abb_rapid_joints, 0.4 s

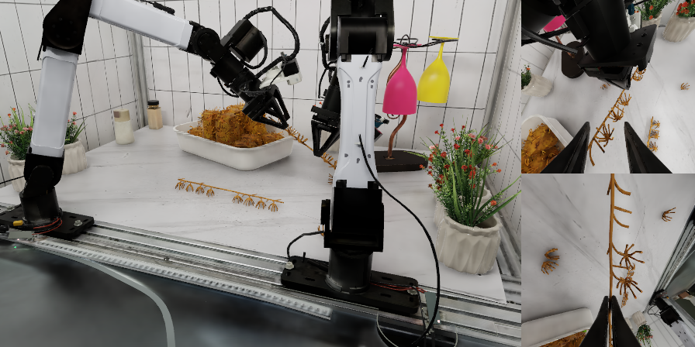R joints 11 116 99 -87 -18 111, 313 -188 111, -30 25 -92, -93 16 34, 3. L joints -46 108 87 -25 15 30, 325 -100 171, 27 -67 -69, -96 -19 -19, 42. Camera -503 -342 385, 87 31 -37, 34 -94 -1
T_ROB_R: MoveAbsJ [11.0,116.4,98.7,-86.6,-18.1,111.5], vmax, fine, tool0;
T_ROB_R: g_MoveTo 3.3;
T_ROB_L: MoveAbsJ [-45.7,107.6,87.3,-25.3,14.8,29.6], vmax, fine, tool0;
T_ROB_L: g_MoveTo 42.3;

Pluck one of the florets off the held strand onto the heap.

T_ROB_R: g_MoveTo 0.0;
T_ROB_L: MoveAbsJ [-45.7,107.6,87.1,-25.3,14.8,29.6], vmax, fine, tool0;
T_ROB_L: g_MoveTo 36.6;
